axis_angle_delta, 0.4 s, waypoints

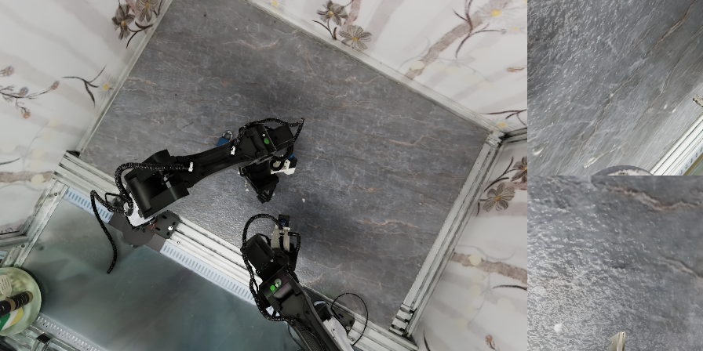R 124 -90 56, 27 3 -96, 34 -94 7, 15. L 227 16 67, -51 -48 -71, -26 -71 66, 31. Camera 234 31 920, 5 2 -100, 48 -87 1

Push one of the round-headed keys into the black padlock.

right position: 0.4 1.1 0.7; rotation: 0.59 -0.25 0.77 5.4; gripper: 0.0
left position: 0.0 0.0 0.0; rotation: -0.49 -0.81 0.32 0.1; gripper: 1.9
